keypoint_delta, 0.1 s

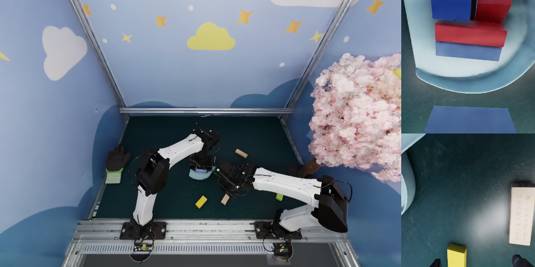R 119 772 303, -19 96 22, 73 29 -62, 50. L 9 769 392, -1 100 -9, 99 -1 -12, 59. Camera 869, 1 77 64, 100 -1 0

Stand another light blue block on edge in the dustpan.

R499517508538531446557490446 L498499506490501518512501522
